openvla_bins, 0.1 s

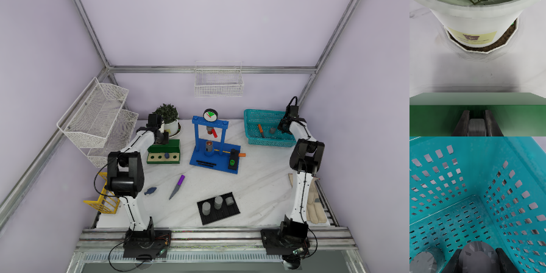R 524 -50 1081, 33 9 94, 85 40 -34, 36. L -243 19 969, -1 14 99, 100 -1 1, 16. Camera 869, 0 -63 -77

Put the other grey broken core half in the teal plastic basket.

128 130 130 128 128 128 83 128 128 128 128 128 128 41
